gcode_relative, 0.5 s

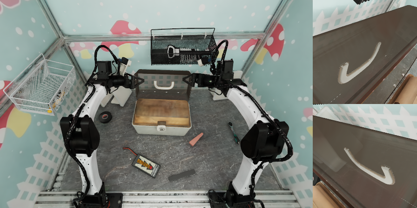R 527 -142 294, 56 73 -39, 54 -68 -49, 93. L 542 145 285, 44 -84 -30, -75 -53 40, 94. Camera -55 44 795, 63 0 -77, -1 -100 0

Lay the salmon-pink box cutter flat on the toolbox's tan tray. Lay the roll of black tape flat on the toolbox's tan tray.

T1 G91 G1 X-0.7 Y-0.3 Z-0.1 A0.0 B0.2 C0.2 S92.4
T2 G91 G1 X-2.0 Y-4.0 Z-0.6 A-0.4 B0.3 C-0.5 S93.4
